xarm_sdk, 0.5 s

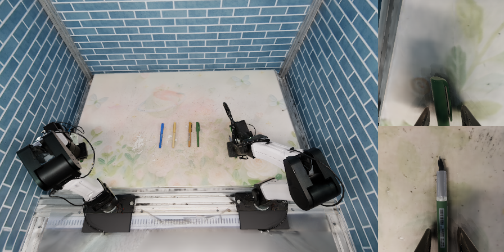R 235 -234 20, 39 5 -92, 13 -99 0, 28. L 210 485 19, 16 14 -98, 35 -93 -8, 34. Camera -182 -33 898, 53 1 -85, -1 -100 -2
right.set_servo_cartesian([235.2, -234.3, 20.3, 179.9, -22.9, 7.2])
right.set_gripper_position(258)
left.set_servo_cartesian([210.3, 485.1, 18.7, -175.2, -11.4, 19.5])
left.set_gripper_position(316)

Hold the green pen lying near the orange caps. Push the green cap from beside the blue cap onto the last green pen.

right.set_servo_cartesian([240.4, -231.8, 13.2, 180.1, -23.8, 7.4])
right.set_gripper_position(252)
left.set_servo_cartesian([216.8, 491.1, 14.5, -174.3, -13.6, 19.8])
left.set_gripper_position(306)
